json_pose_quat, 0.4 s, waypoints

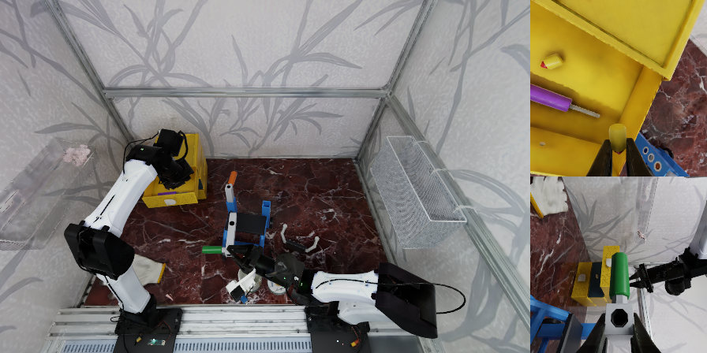R 152 30 221, 43 90 1, 2 -1 100, 22. L 408 220 245, 41 -3 -91, 54 -80 27, 13. Camera -119 -61 903, 63 -1 -77, -1 -100 1
{"right": {"position": [0.152, 0.030, 0.221], "rotation": [0.149, 0.162, 0.686, 0.694], "gripper": 0.022}, "left": {"position": [0.408, 0.220, 0.245], "rotation": [0.080, 0.929, 0.305, 0.193], "gripper": 0.013}}

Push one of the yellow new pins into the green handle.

{"right": {"gripper": 0.012}, "left": {"position": [0.338, 0.134, 0.266], "rotation": [0.252, 0.882, 0.399, 0.005], "gripper": 0.006}}
